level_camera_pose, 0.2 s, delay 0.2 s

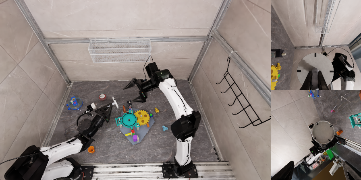R -37 574 441, -88 46 -14, 47 80 -37, 88. L -156 652 416, 52 -11 85, -6 -99 -10, 9. Camera 896, -1 77 64, 100 1 0
R491644360412546486547580463088 L461663354552489585494401490009

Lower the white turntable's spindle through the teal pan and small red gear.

R491644360412546486547580463089 L472652356559468574465407488000
